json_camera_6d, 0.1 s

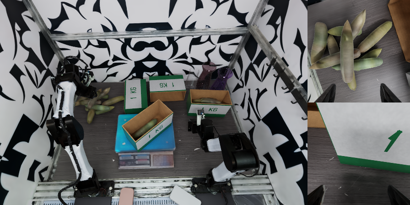R 273 115 1021, -3 -40 92, 99 -10 -1, 91. L -379 -50 964, 10 23 97, 96 23 -15, 63. Camera 959, -1 -57 -82
{"right": {"position": [0.273, 0.115, 1.021], "rotation": [-0.099, -0.911, -0.400, 0.995, -0.103, -0.013], "gripper": 0.091}, "left": {"position": [-0.379, -0.050, 0.964], "rotation": [0.253, -0.948, 0.194, 0.962, 0.225, -0.153], "gripper": 0.063}}

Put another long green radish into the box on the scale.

{"right": {"position": [0.273, 0.115, 1.021], "rotation": [-0.099, -0.911, -0.400, 0.995, -0.102, -0.013], "gripper": 0.091}, "left": {"position": [-0.404, -0.079, 0.970], "rotation": [0.248, -0.961, 0.121, 0.966, 0.236, -0.104], "gripper": 0.064}}
